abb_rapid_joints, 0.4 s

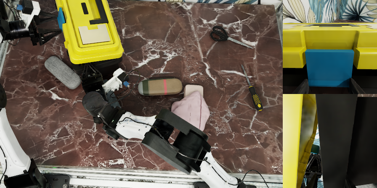R joints 61 132 77 48 41 95, 376 160 121, 93 35 -10, -10 -3 -99, 40. L joints 16 132 106 -39 76 64, 518 286 159, 37 -90 -23, -93 -38 -1, 60. Camera 18 -37 891, 34 2 -94, 5 -100 -1
T_ROB_R: MoveAbsJ [61.3,132.5,77.2,48.3,40.7,94.7], vmax, fine, tool0;
T_ROB_R: g_MoveTo 40.0;
T_ROB_L: MoveAbsJ [16.4,131.8,106.0,-38.6,76.1,64.5], vmax, fine, tool0;
T_ROB_L: g_MoveTo 59.9;

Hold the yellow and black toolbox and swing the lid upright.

T_ROB_R: MoveAbsJ [61.1,133.3,77.9,48.3,40.5,94.7], vmax, fine, tool0;
T_ROB_R: g_MoveTo 24.0;
T_ROB_L: g_MoveTo 55.0;
